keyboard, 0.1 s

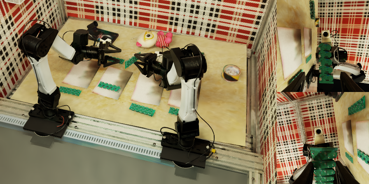R -8 912 1050, -82 5 57, -4 99 -14, 36. L -100 906 1069, 99 15 -2, 15 -99 0, 59. Camera 1068, 0 73 68, 100 0 0

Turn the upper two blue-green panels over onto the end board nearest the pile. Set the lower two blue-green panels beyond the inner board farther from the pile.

R> f1 x10 L> d2 s2 k1 e1
